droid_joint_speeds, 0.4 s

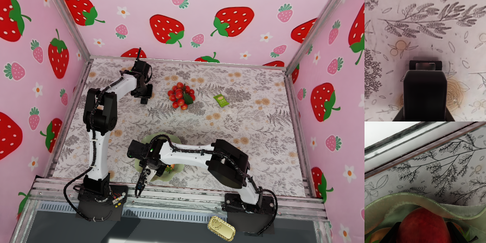R joints 75 118 86 -48 1 -83, 114 107 47, 7 18 -98, 38 90 19, 53. L joints -13 132 102 -42 -4 -10, 502 203 19, 32 -1 -95, -2 -100 0, 35. Camera -137 -30 959, 47 3 -88, 7 -100 1

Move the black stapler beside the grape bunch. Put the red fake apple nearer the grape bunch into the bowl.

[0.00, 0.00, 0.00, 0.01, -0.01, 0.00, 0.30, 0.00, 0.00, 0.00, 0.00, -0.01, -0.01, 0.32]
